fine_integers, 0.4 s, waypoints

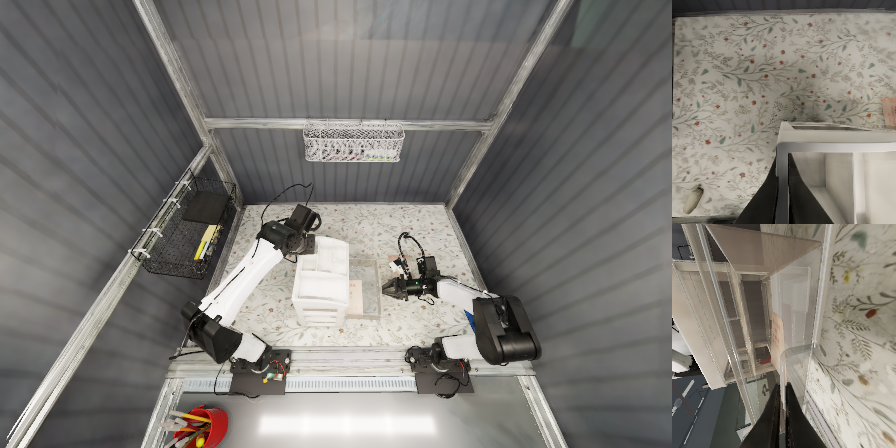R 213 -124 103, 3 95 -31, -2 -31 -95, 4. L 318 164 245, 48 -1 -87, -4 -100 -1, 9. Camera -106 47 894, 63 0 -78, 0 -100 0
21259,-12387,10293,-18884,433,-182,418,31799,16381,24538,30367,-631,7854,867

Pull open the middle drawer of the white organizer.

21290,-12679,10308,-18975,465,-221,1998,31749,16646,24745,30473,-636,7942,0
